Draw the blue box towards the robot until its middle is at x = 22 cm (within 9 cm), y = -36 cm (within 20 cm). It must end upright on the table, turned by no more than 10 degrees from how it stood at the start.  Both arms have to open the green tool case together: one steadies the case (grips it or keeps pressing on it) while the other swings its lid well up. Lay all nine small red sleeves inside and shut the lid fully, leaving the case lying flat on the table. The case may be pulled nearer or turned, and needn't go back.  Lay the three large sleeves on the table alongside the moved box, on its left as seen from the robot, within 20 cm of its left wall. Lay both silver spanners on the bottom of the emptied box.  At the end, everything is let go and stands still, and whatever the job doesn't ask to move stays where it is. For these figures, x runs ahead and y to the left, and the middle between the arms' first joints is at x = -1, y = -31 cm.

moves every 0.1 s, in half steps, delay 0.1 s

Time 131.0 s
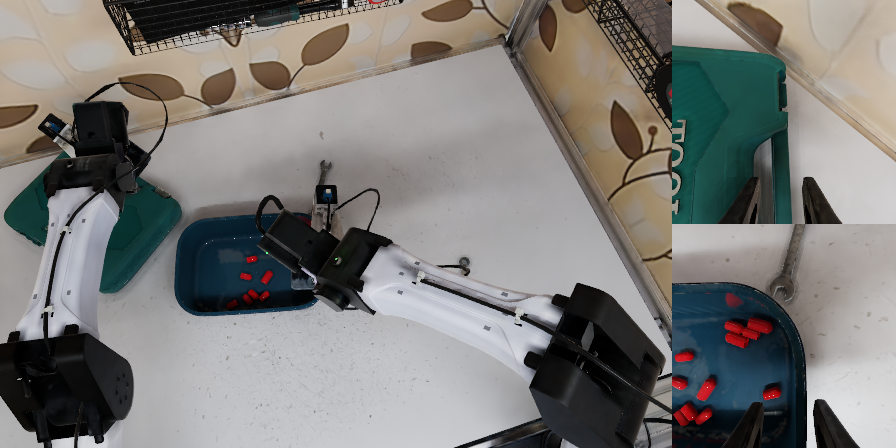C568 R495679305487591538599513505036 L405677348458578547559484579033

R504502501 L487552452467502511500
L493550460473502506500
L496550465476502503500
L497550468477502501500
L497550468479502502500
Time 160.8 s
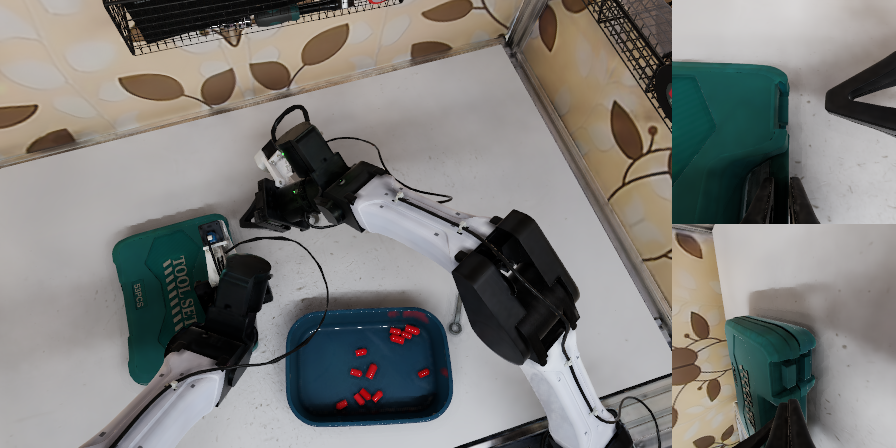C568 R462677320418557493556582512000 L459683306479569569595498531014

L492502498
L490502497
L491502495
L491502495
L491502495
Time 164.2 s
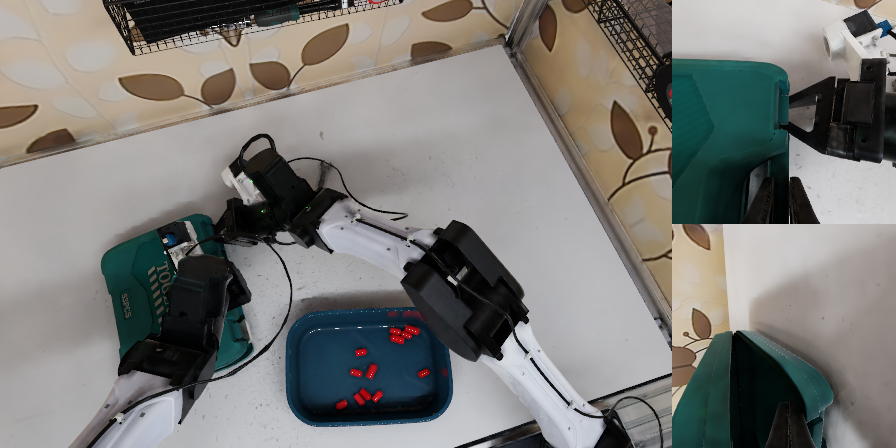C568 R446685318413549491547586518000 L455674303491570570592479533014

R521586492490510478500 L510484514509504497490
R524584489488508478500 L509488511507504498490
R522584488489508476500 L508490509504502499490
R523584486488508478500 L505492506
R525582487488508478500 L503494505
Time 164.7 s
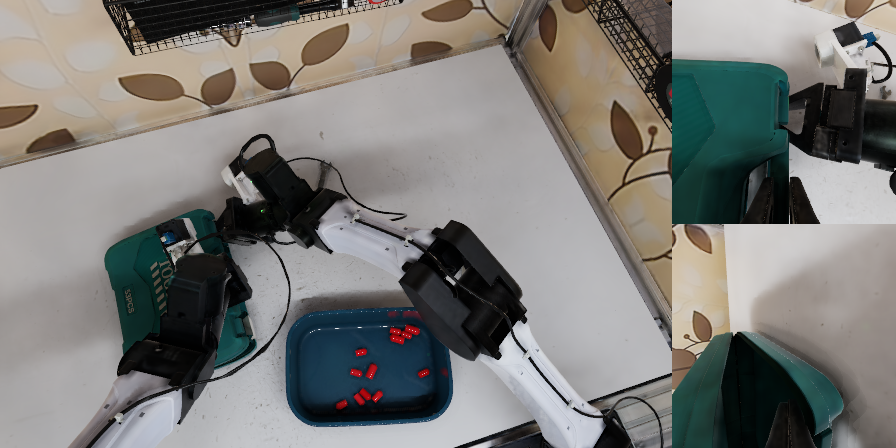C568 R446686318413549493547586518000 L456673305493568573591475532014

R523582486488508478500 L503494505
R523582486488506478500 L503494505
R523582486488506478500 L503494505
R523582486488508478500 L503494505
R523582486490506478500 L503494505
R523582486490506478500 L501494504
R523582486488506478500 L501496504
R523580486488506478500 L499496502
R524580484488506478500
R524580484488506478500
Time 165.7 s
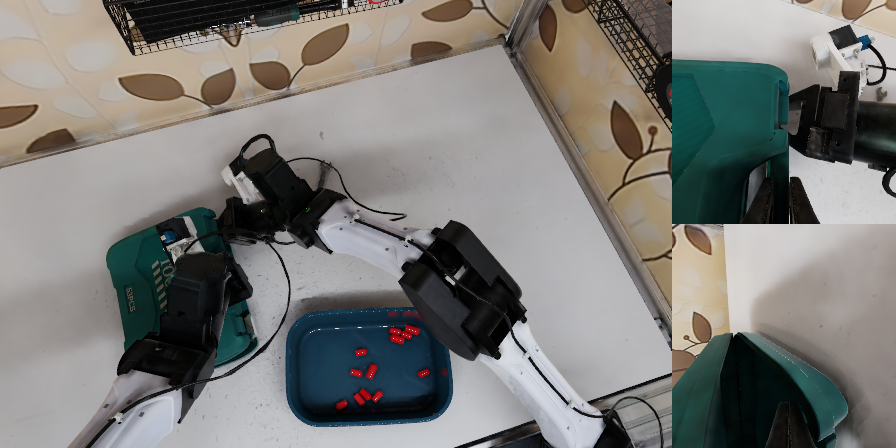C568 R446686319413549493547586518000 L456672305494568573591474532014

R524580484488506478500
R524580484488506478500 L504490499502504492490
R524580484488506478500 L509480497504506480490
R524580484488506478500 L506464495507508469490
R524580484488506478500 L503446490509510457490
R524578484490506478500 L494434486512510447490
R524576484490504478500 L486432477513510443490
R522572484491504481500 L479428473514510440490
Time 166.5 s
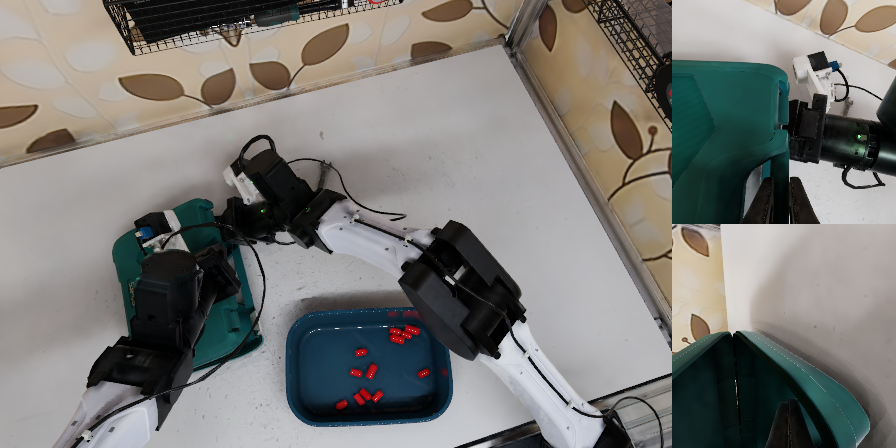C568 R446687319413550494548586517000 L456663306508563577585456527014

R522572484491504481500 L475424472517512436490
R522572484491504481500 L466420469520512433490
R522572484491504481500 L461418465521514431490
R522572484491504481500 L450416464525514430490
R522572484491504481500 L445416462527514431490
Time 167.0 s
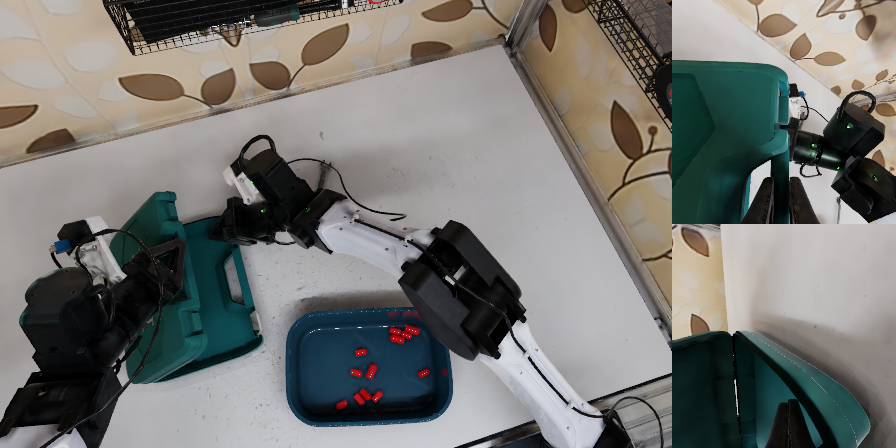C568 R446687319413550494548586517000 L445649302529547583563425520014

R522572484491504481500 L437420460529512433490
R522572484491504481500 L431422460530512436490
R522572484491504481500 L427428459529510440490
R522572484491504481500 L425436458530508444490
R522572484489504480500 L428458461527508452490
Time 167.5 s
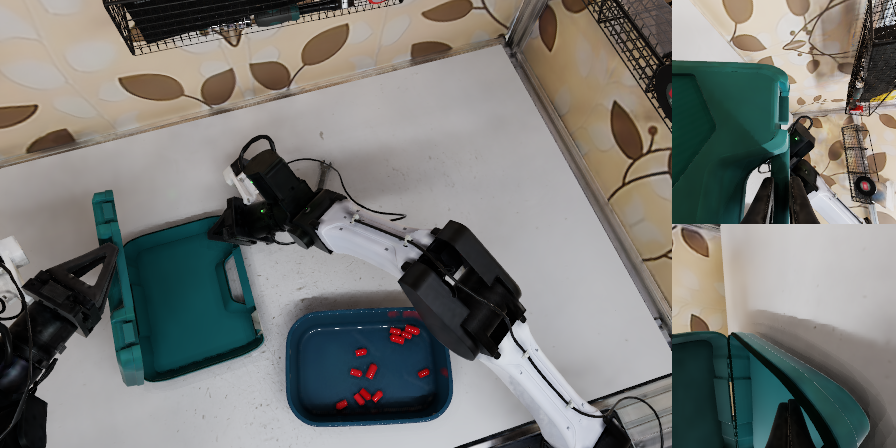C568 R446687319413550494548586517000 L428638297542521588528404509014

R522572482489502480500 L430476462524506457490
R522572484491502481500 L435488466519504464490
R522572484491502481500 L439498467516500469490
R522570482491502481500 L448512472510498476490
R522572484491504481500 L451526475504494480490
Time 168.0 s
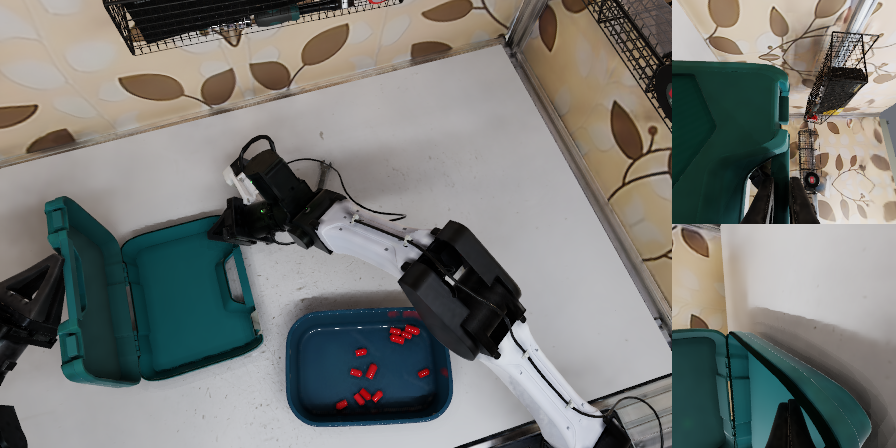C568 R446687319413550494548586517000 L415636293546500589500400500014

R522572484491504481500 L465520479502494488490
R524572484489504480500 L475516480500494492490
R524572484489504480500 L481512482499492496490
R524572484489504480500 L482514484499492496490
R524572484489504480500 L484516485499494498490
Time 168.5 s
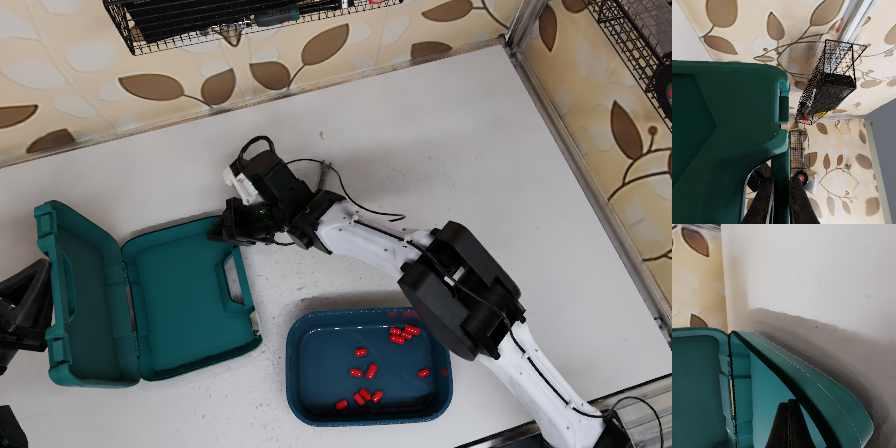C568 R446687319413550494548586517000 L412637292546495589494400498014

R524572484489504480500 L484516485499494498490
R526572485489504480500 L487516488498494499490
R527570487489504480500 L490514493
R526570489489504480500 L492510498
R528570490489504480500 L494510500
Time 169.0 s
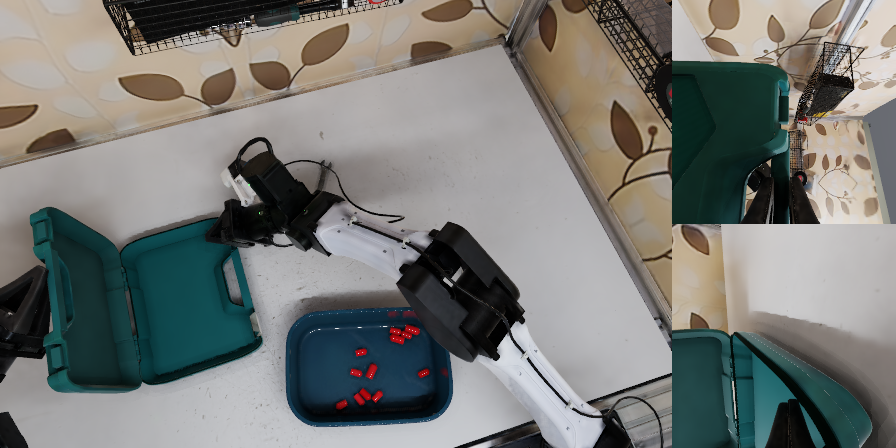C568 R445687318413550494548586517000 L411638290545495589493400498014

R528570492489504480500 L496508501
R528570490489504480500 L496508501
R535512490491500487514 L496508501
R541454488494498492506 L496506501
R570412477492498491500 L496506501
R588372472492498491500 L495504503
R596328473504496495507 L494502505
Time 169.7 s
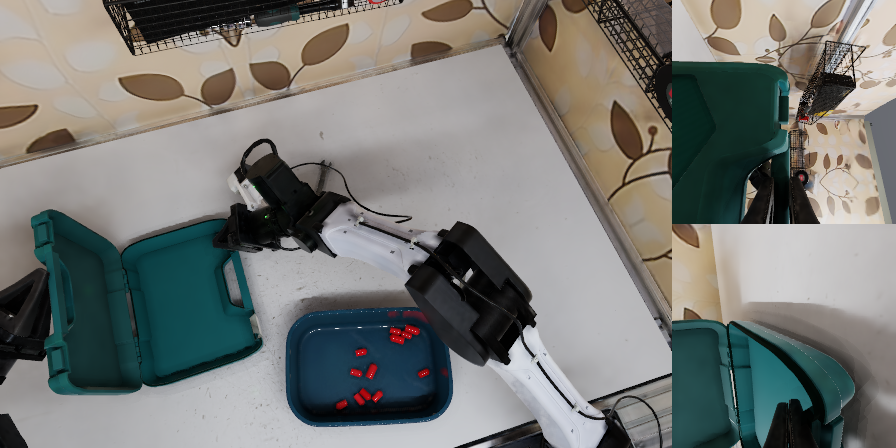C568 R452686314417555491554583513002 L411639289545495589494400498014

R592294472514490502507 L494502505
R589298462531480501505 L496502505
R591318457542470498500 L494502505
R589362441552458487500 L494502505
R588400431557452478500 L497502503
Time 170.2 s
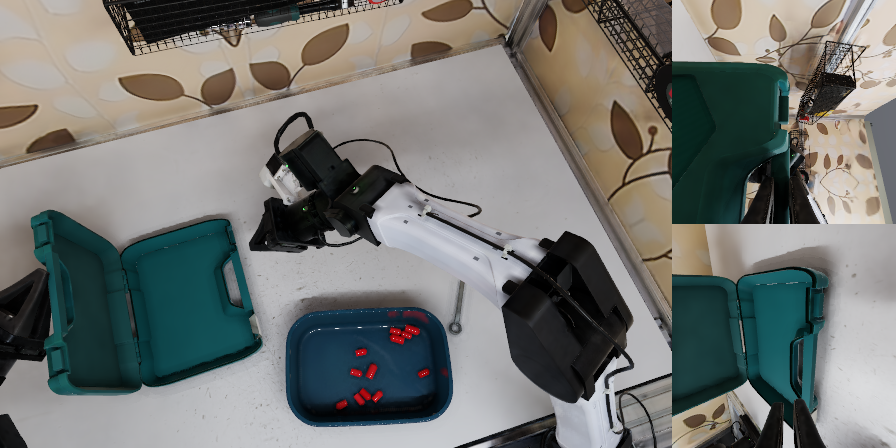C568 R471666306427567487564574522008 L411639289545495589494400498014

R593428422557448471505 L497502503
R593438413558444468505
R591438408560442468505
R588438412562444469500
R588440416561446471500
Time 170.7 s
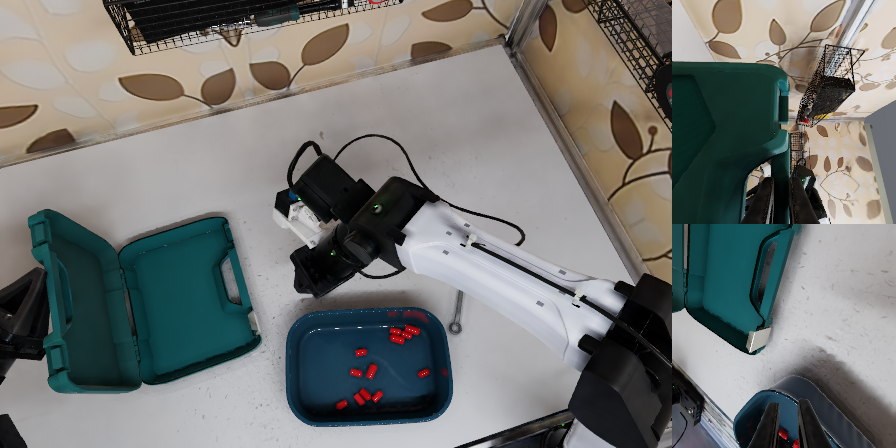C568 R491665289455588486567544560015 L410639290544495590494400498014

R584442423559448470500
R560442428558450482500
R534444431556452494500
R518478441543462503505
R508506454533472510505
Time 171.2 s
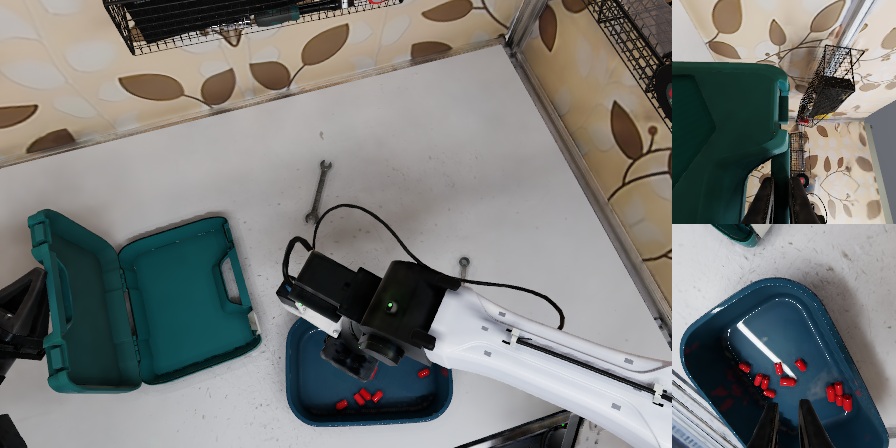C568 R506665268482598500545508589016 L410639290543495590494400498014

R506530479519488512500
R501534496512496514500
R479498508510500522500
R460470513510500528500
R452454515509502532500
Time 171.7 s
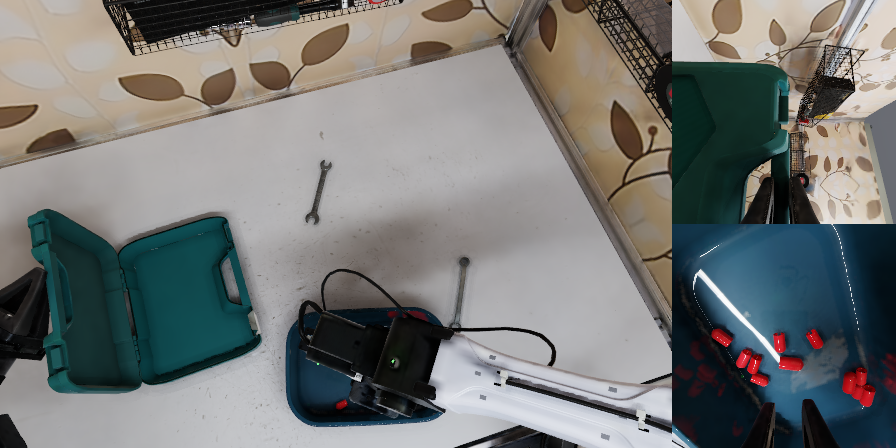C568 R516678262495600504536499593020 L410639290543495590494400498014

R454454513508502530500
R459456511506502527500
R462456509506502527500
R464456508507502525500
R471462506504502520500
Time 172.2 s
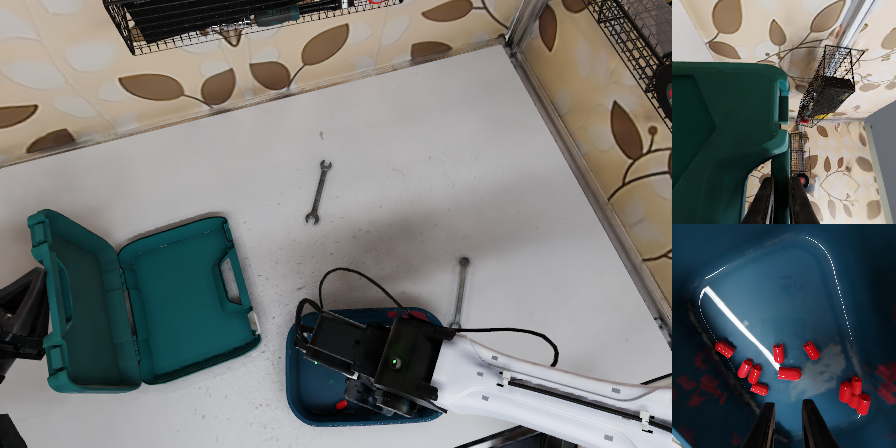C568 R513677263489599506536498593020 L410639290543495590494400498014

R480474502502500513500
R487488500500500506500
R494494500
R496496499
R497498497
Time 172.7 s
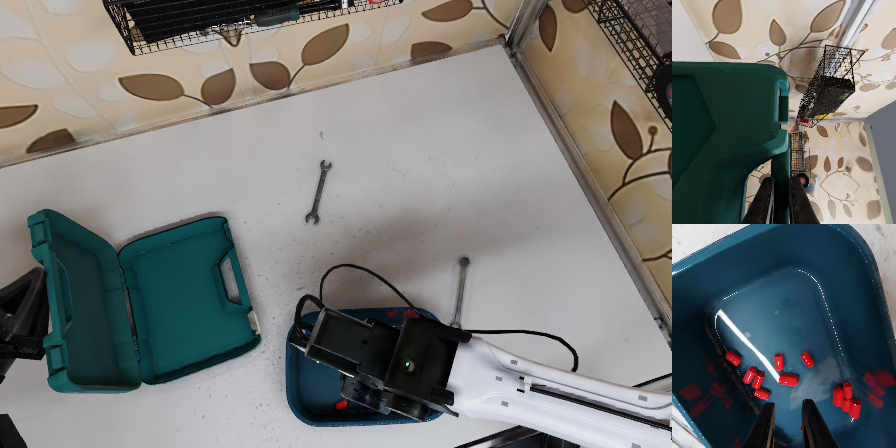C568 R510673264482598509536498593020 L410639290543495590494400498014

hold
hold
hold
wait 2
R485520500502500507500
R470540497503502511500
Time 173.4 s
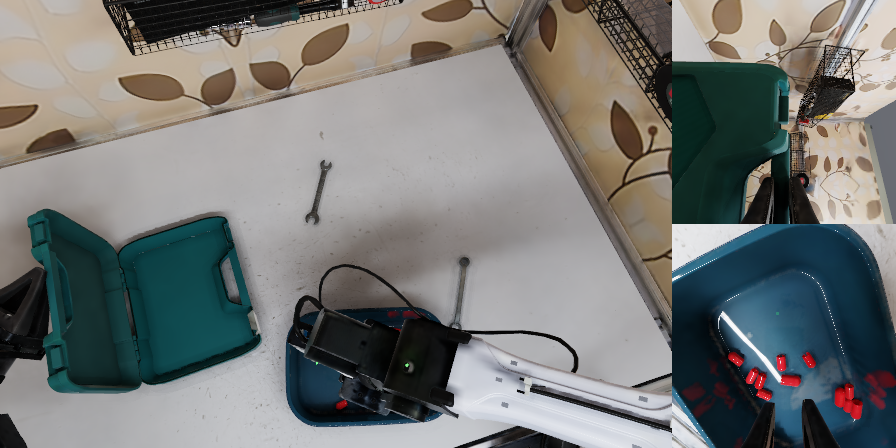C568 R509673263481598508536499593020 L410639290543495590494400498014

R479566494502500507500
R499588491499500498500
R510592495496500493500
R514584496497502491500
R511566497498502493500
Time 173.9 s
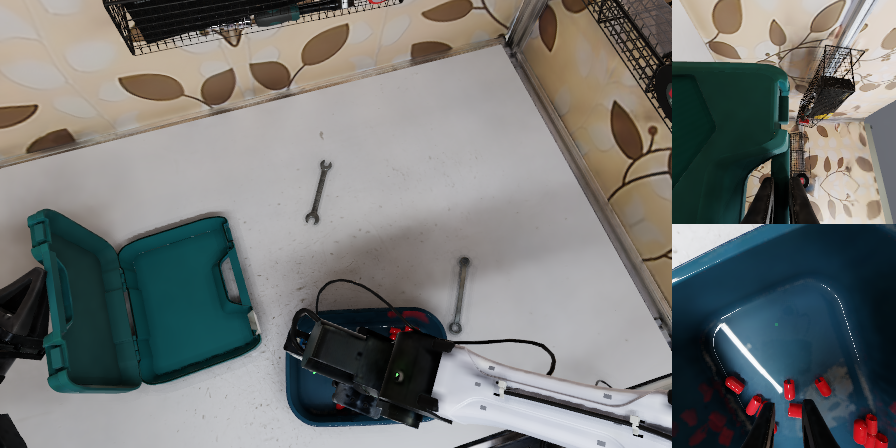C568 R507682262477597509536500593020 L410639290543495590494400498014

R513556498498502493500
R516550496499500491500
R521548494497500489500
R521542494497500489500
R523536494497500489500
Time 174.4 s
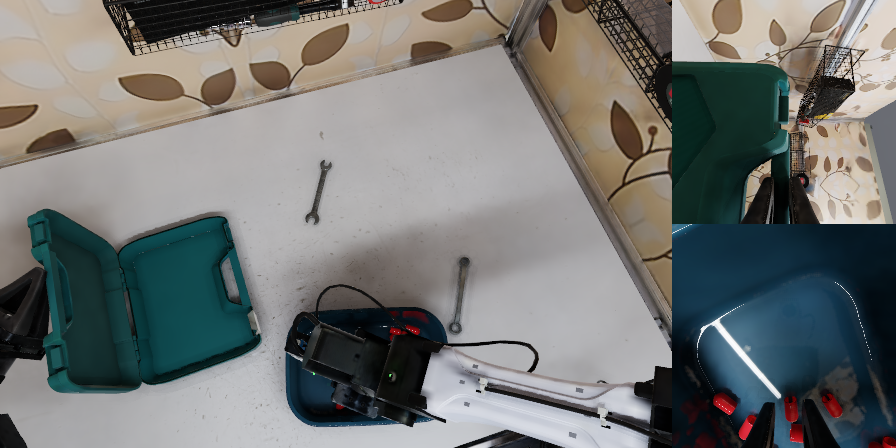C568 R506687262477597509536500593020 L410639290543495590494400498014

R523534494497500491500
R523532494497500489500
R523532494497500489500
R523532494497500489500
R521528494499500491500
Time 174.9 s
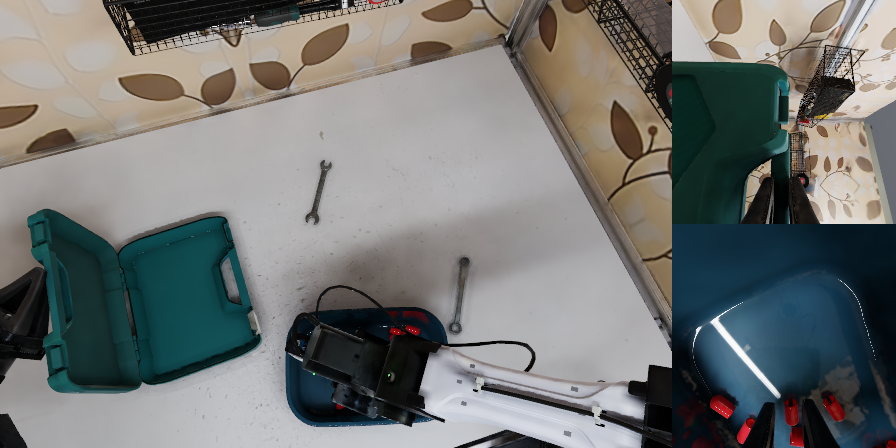C568 R507689262478597509536500593020 L410639290543495590494400498014

R514518496500500494500
R504506501
hold
hold
R519504493497500491487
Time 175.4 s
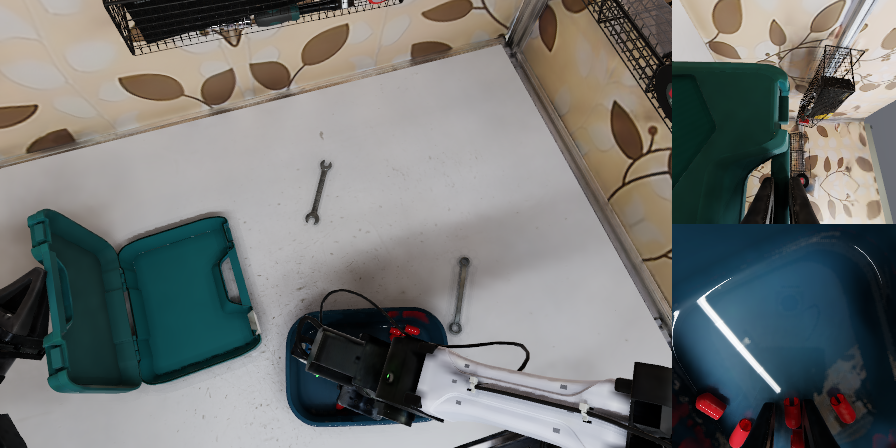C568 R509691261482598507536500593020 L410639290543495590494400498014

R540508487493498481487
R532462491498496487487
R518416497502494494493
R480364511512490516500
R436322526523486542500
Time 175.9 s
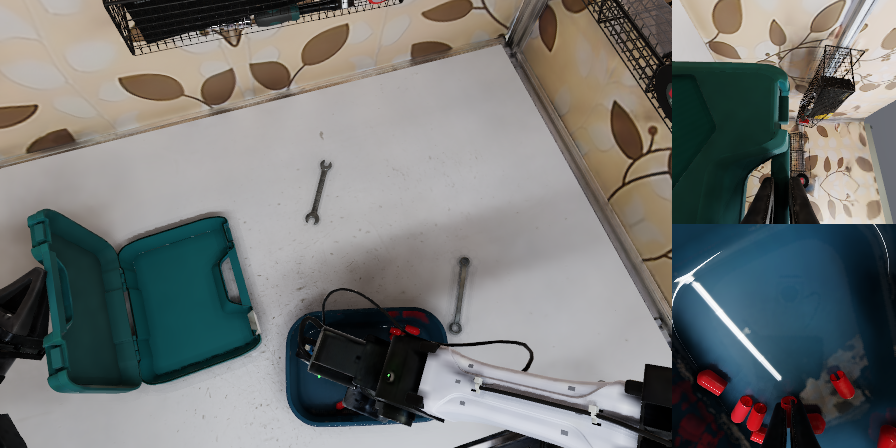C568 R512687260486599506536500593004 L410639290543495590494400498014

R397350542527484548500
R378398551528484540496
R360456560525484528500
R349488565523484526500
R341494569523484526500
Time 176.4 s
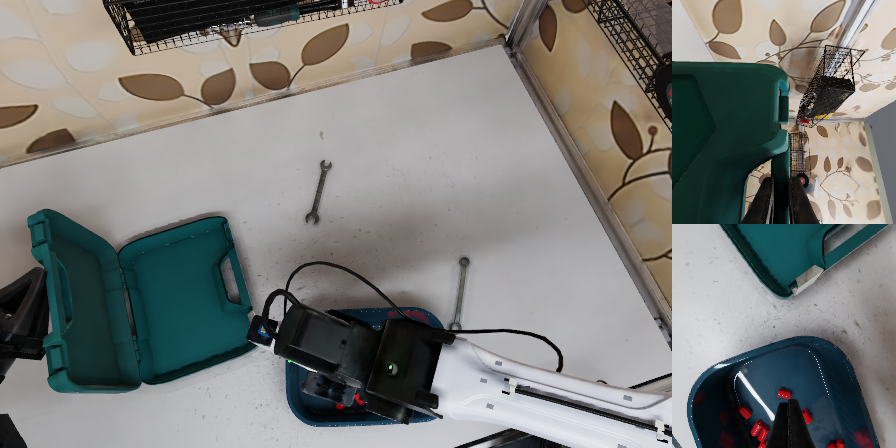C568 R491668268462591515529496596000 L410639290543495590494400498014

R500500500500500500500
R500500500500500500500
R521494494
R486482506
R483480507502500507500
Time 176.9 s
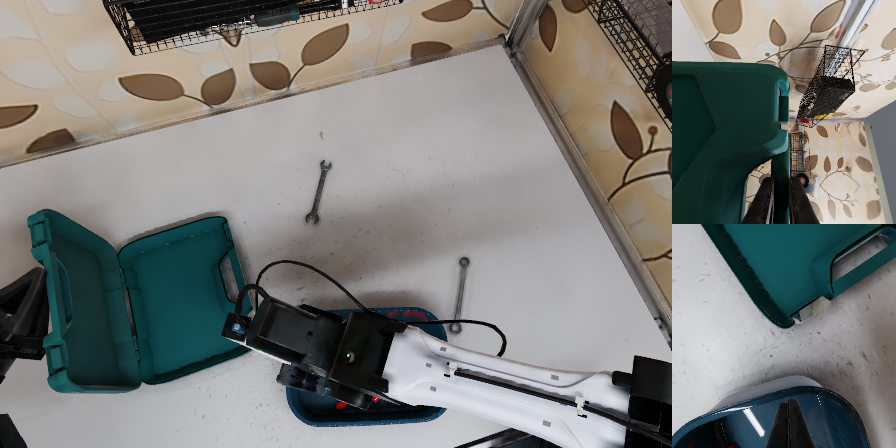C568 R484673270462591515526495596000 L410639290543495590494400498014

R485482508503500505500
R485482508503500505500
R509468497500474492514
R539456483498448479508
R585464482494436471510
R627480487493434467500
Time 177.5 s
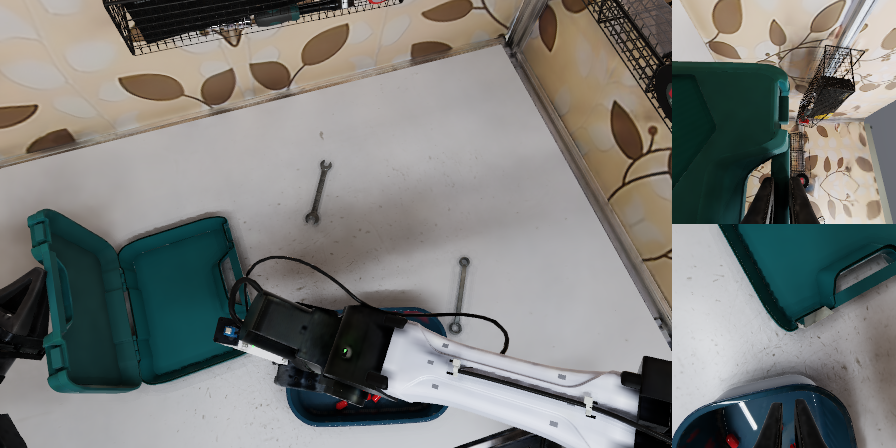C568 R484669270463592511514493599009 L410639290543495590494400498014

R633494497494448473511
R618498498495458482508
R591516488494470486500
R575534479491480487500
R551526478492486491500
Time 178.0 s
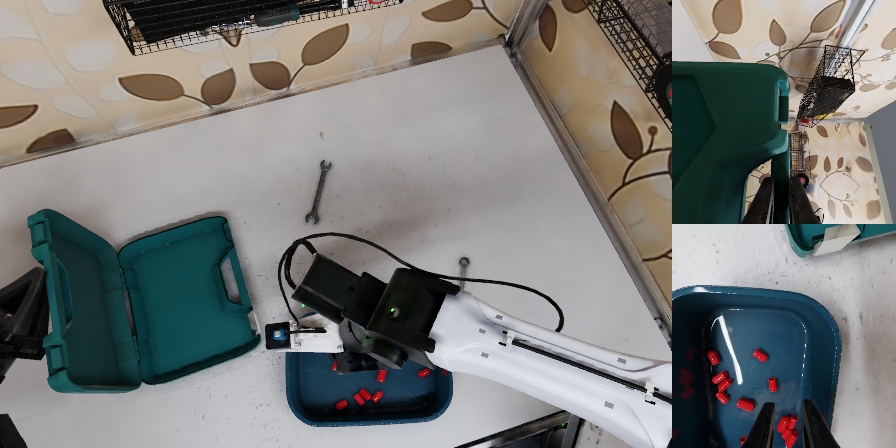C568 R504669272475597502490496599020 L410639290543495590494400498014

R531510482495492496500
R514492490497494503500
R511490491
R511490491
R511490493
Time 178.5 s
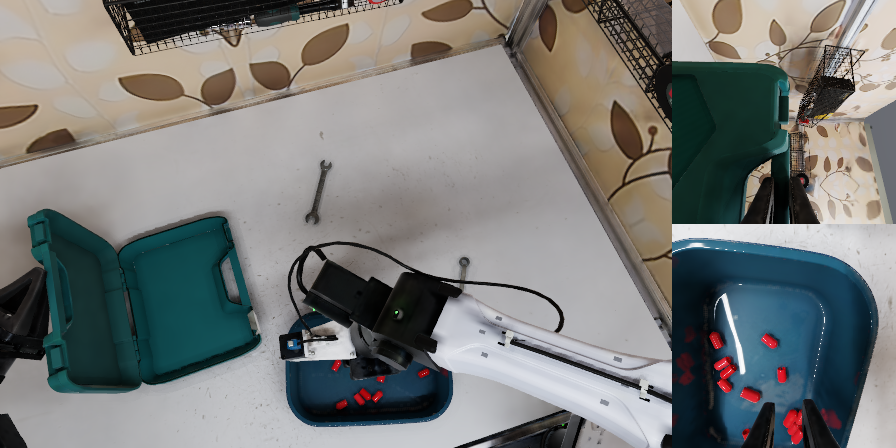C568 R507673270479598499486498599020 L410639290543495590494400498014

R508490494
R506494495
R506500495
R506504495
R505504497
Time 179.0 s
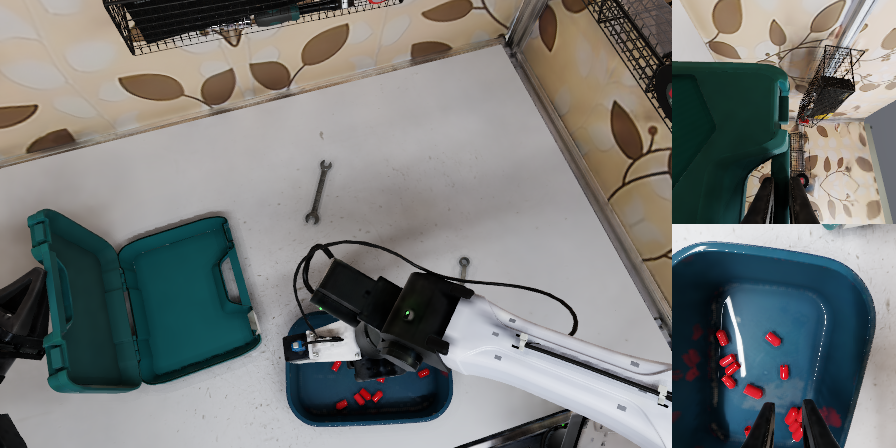C568 R508671270477597498484498599020 L410639290543495590494400498014

R504502499
hold
hold
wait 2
R495524509506500502500
R492546519509502505500
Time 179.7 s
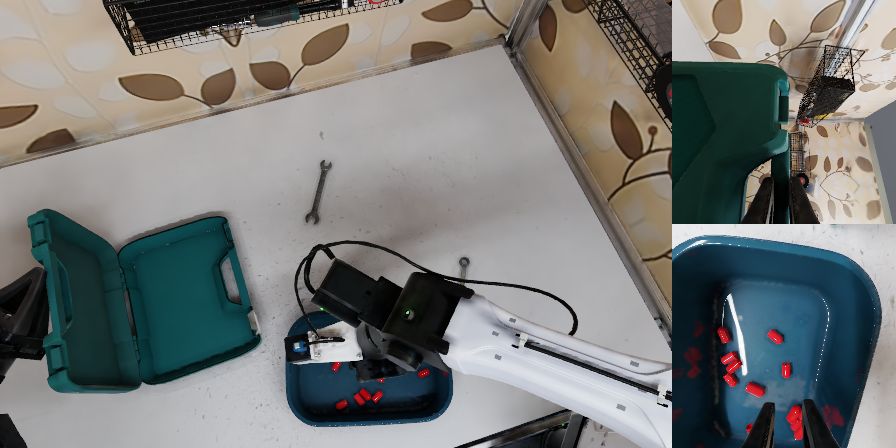C568 R509672269477597497484499599020 L410639290543495590494400498014

R497572516508502502500
R500582515506502502500
R498578514504500499500
R496570513503500497500
R494552513
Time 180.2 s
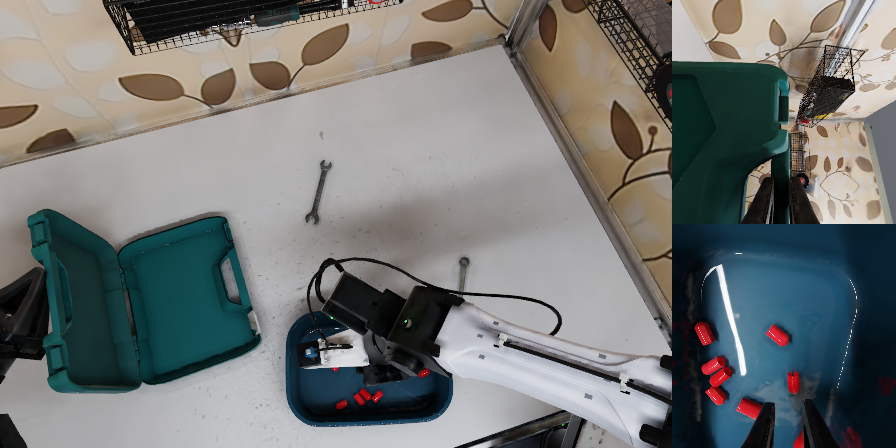C568 R512686269479598496485500599020 L410639290543495590494400498014

R495542509503500497500
R498530508
R497524510
R498518508
R498518508
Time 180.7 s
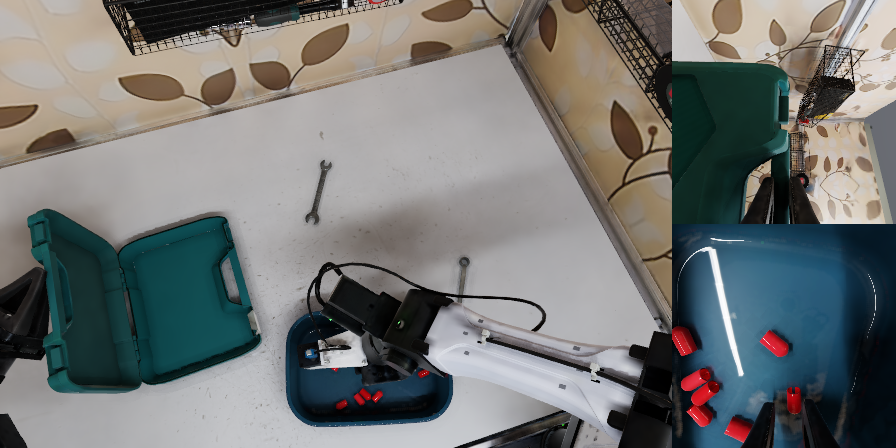C568 R512689269479598497485500599020 L410639290543495590494400498014

R500518506
R500518506
R502514507
R501508504
R501502504
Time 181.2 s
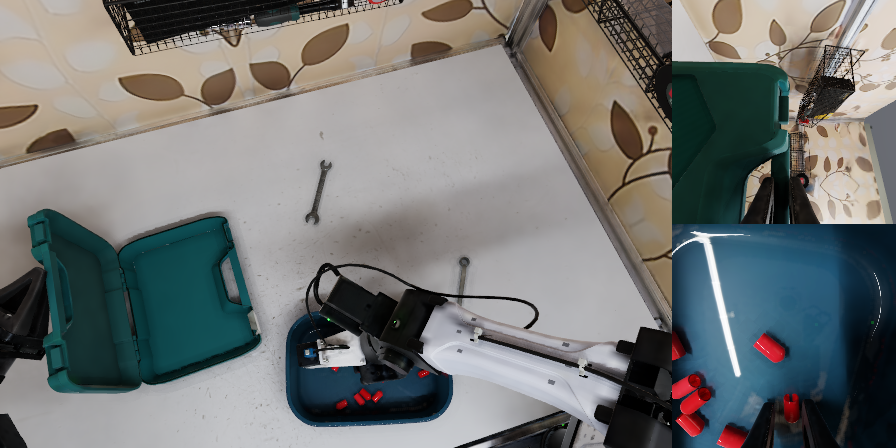C568 R511691270480598497485500599020 L410639290543495590494400498014

hold
hold
hold
hold
R501500498500500500487
R501500498500500500487
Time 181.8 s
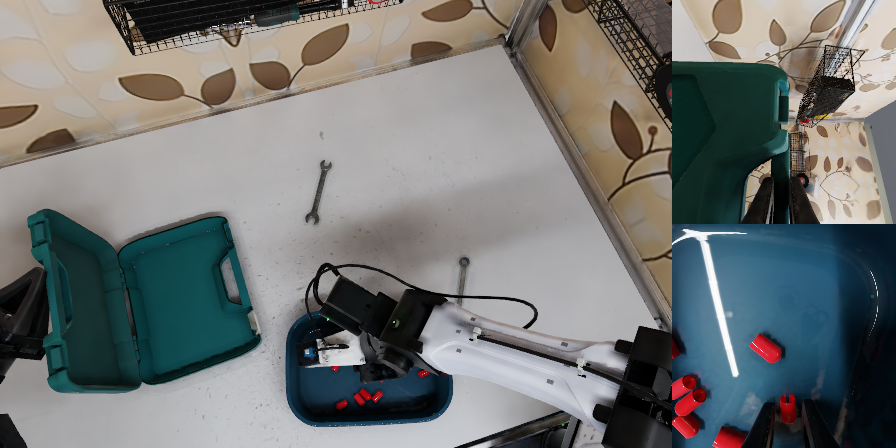C568 R511691270481598498485499599016 L410639290543495590494400498014

R501500498500500500494
hold
hold
hold
R508458494498502499494
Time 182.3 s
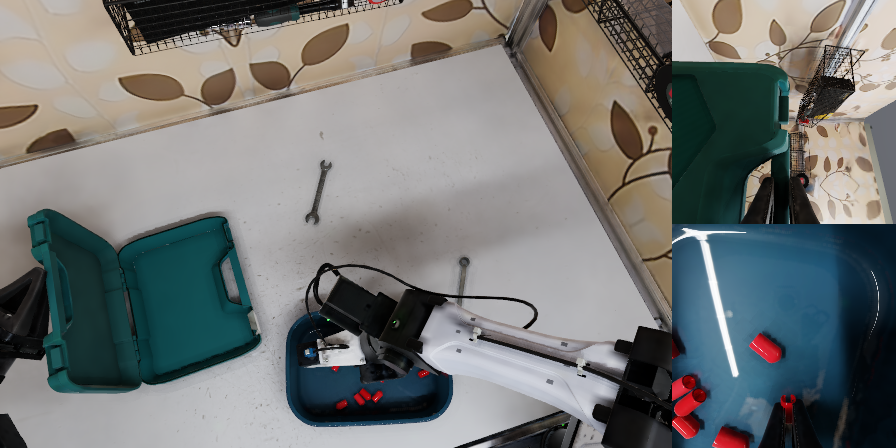C568 R511691270481598498485499599006 L410639290543495590494400498014

R518418489497506497494
R486368506505510516500
R446332527518514537500
R398360540521514546500
R370406544518514543496
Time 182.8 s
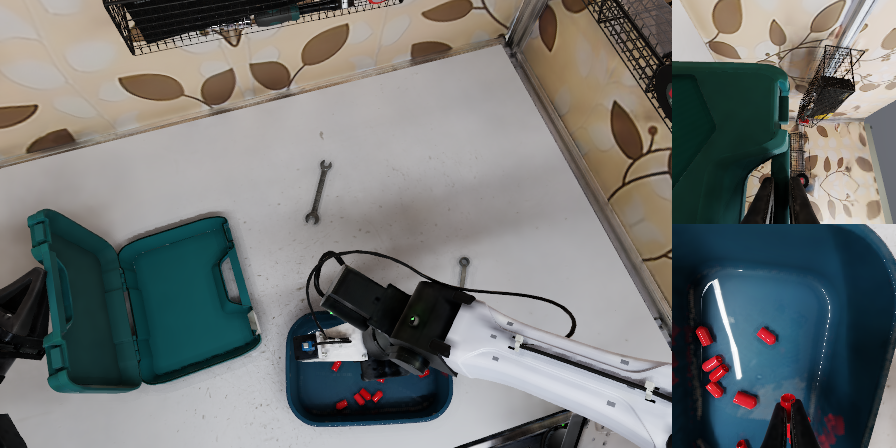C568 R509675272473596503488494599004 L410639290543495590494400498014

R349458542514512536496
R336484544513510533496
R329490548513512533497
R323480553516512538497
R318472555517512541497
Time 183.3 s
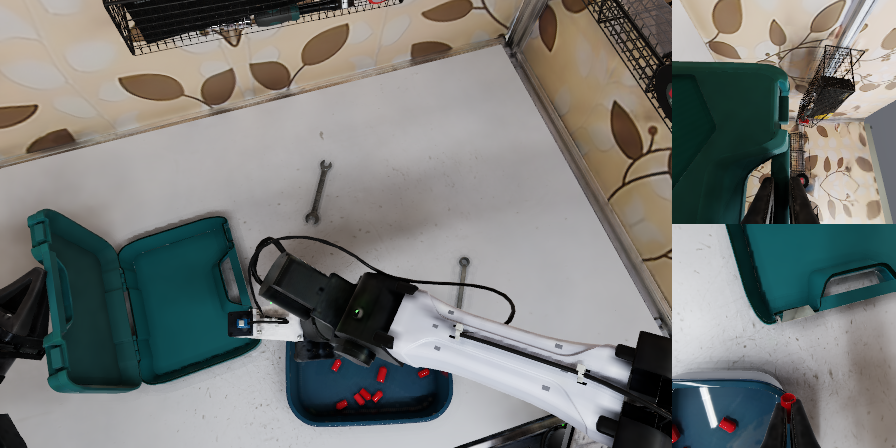C568 R483672280458590512495485599004 L410639290543495590494400498014

R319472553515512540497
R317470553516512543497
R315468552516512545497
R327474546516510545497
R337480540516508545497
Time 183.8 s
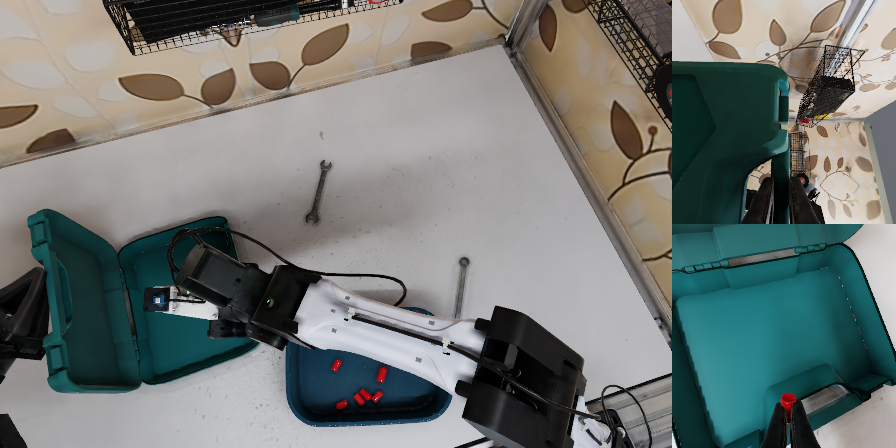C568 R450674289442579521503476597004 L410639290543495590494400498014

R381510526511506533497
R415538518508504523497
R451544508504504514497
R467538505503504511497
R475518501502502513497
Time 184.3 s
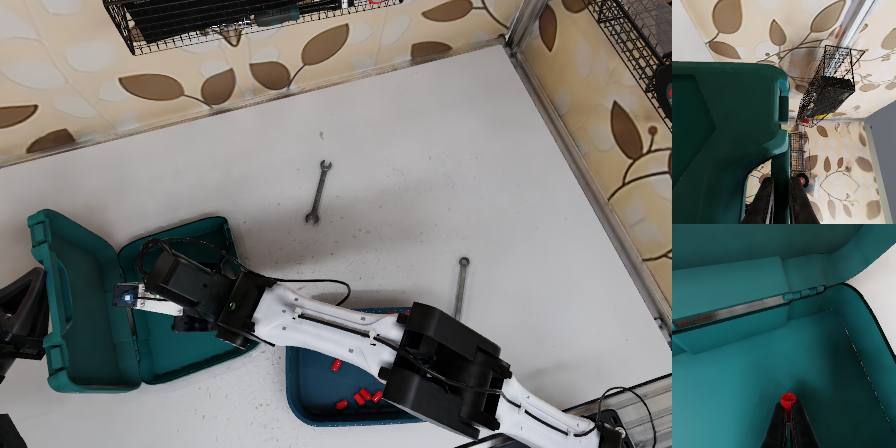C568 R435686294437573525507473596004 L410639290543495590494400498014

R477508499502502513497
R480502498501502511517
R482500499501502509517
R482496497501502509513
R482494497501502509500
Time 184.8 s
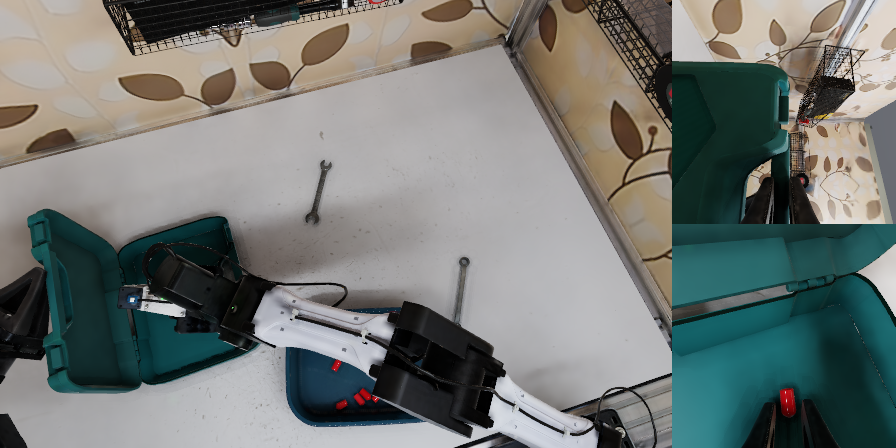C568 R434689294436572526507472596020 L410639290543495590494400498014

R482496497500502508500
R484496497500502508500
R500464492498502501500
R517428486497500495500
R537378474498494493500
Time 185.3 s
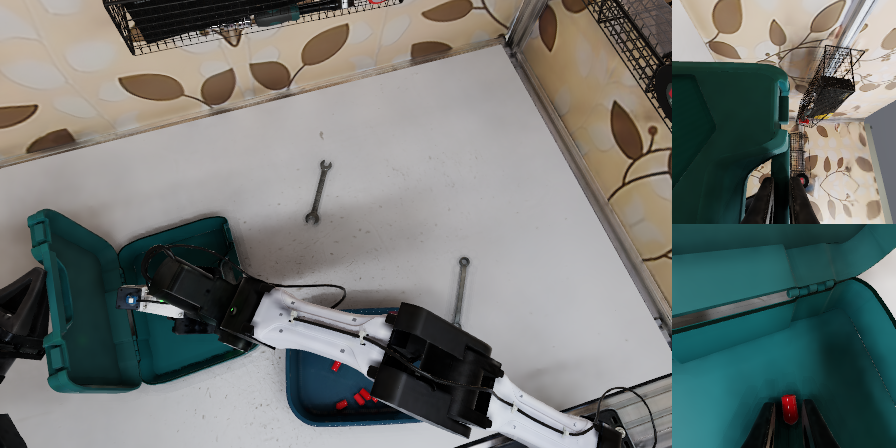C568 R433689293435571526508473596020 L410639290543495590494400498014

R551328463499488496500
R580312449501476498500
R609326437501466496500
R642394424496456484500
R662454422492452472500
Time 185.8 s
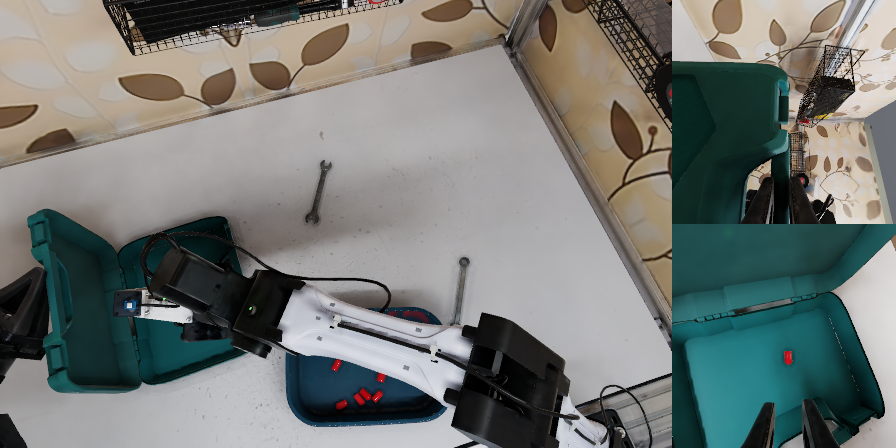C568 R446666286436574520499473596020 L410639290543495590494400498014

R673492419490450465500
R679502421488450465500
R678490416489450467500
R675478413490448472500
R672476415489448474500
